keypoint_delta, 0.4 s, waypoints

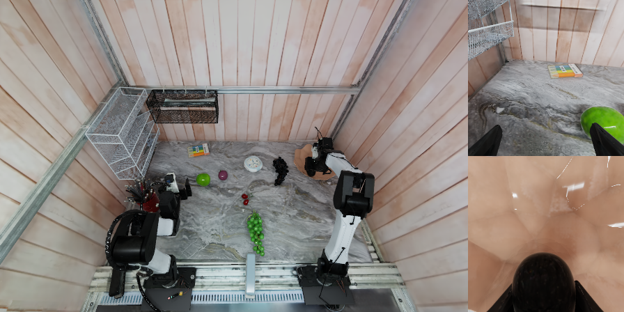R 418 849 623, 2 91 42, 99 4 -13, 56. L -279 790 495, -10 20 97, 99 -4 11, 94. Camera 909, 0 77 64, 100 1 0

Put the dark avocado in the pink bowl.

R507510504518498512508493507 L500500500
